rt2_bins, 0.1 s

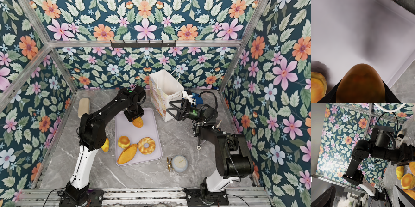R 341 -129 296, 24 96 14, 29 7 -96, 90. L 411 65 93, 9 -3 -100, 54 -84 7, 51. Camera -124 -52 893, 63 -1 -77, -1 -100 0

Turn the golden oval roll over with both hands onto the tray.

0 128 128 128 128 128 128 12 122 127 136 118 123 122 134
